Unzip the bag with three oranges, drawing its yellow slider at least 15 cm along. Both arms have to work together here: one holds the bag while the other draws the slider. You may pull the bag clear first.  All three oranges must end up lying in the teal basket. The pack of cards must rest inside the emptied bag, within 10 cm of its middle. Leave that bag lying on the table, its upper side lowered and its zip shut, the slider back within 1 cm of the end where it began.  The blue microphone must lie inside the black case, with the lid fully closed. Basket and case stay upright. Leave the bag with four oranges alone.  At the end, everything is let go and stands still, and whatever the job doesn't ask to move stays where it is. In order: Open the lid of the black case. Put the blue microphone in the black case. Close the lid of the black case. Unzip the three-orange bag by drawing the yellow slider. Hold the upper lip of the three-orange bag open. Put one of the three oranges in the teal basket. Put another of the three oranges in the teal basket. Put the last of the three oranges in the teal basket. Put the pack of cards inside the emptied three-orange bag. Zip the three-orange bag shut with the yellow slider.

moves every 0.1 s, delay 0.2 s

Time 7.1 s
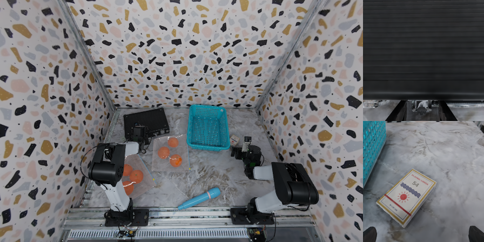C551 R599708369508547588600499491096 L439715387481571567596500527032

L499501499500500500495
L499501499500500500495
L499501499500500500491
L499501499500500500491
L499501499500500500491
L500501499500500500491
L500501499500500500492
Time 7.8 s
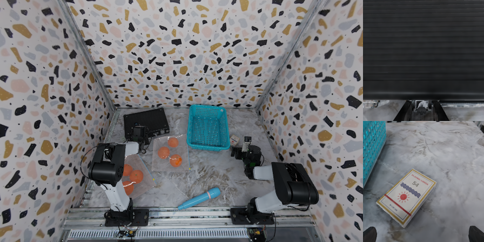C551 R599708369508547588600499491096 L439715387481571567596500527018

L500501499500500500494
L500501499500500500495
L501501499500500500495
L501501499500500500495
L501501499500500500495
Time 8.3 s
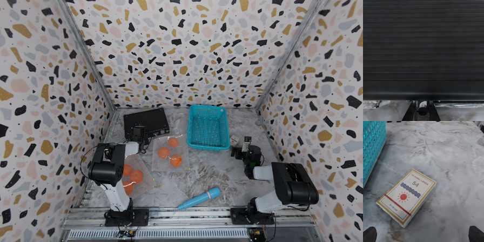C551 R599708369508547588600499491096 L439715387481571567596500527008

L501494499500500500506
L501488498
L501480499
L501472499
L500463500501500501500
L500454503503500501500
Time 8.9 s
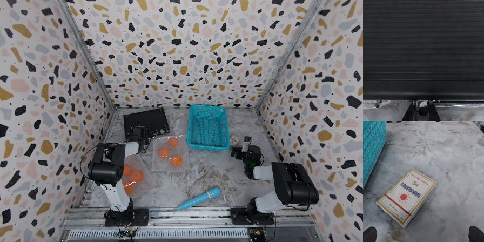C551 R599708369508547588600499491096 L439715386481573566596501527008

L499445509507500502500
L498438513509500502500
L497434516511500503500
L496428521514500504500
L494422525517499504500
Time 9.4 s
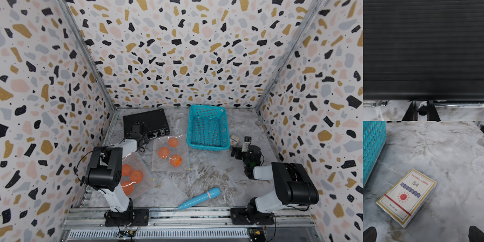C551 R599708369508547588600499491096 L439709384482577561597501526008

L494427526518499505500
L493433525519499505500
L492427528521499505500
L492429528521499505500
L492430528521499505500
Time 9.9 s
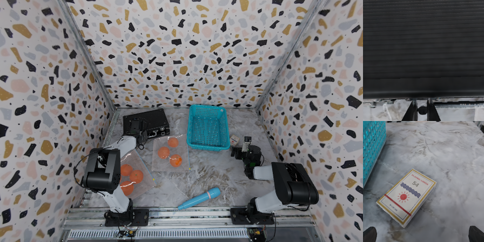C551 R599708369508547588600499491096 L439705384483578560597501526009

L493433527521498505500
L491424532523498506500
L491424532523498506500
L492430530523498505500
L491433528522498505500
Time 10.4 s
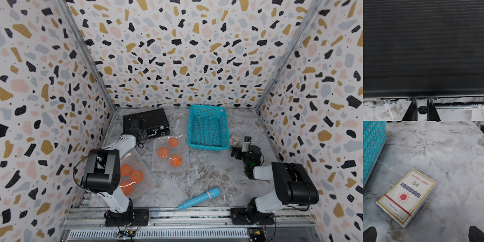C551 R599708369508547588600499491096 L439699387483576563597502525008

L490433530522498505500
L489426535524498506500
L490430532523498505500
L490431533523498506500
L490433533524498506500
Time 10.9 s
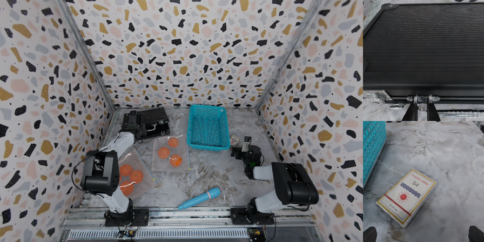C551 R599708369508547588600499491096 L437690392481570569597502525008

L490436531523498505500
L489434535525497505500
L489434538526497505500
L488433541527497506500
L487435543527497506500
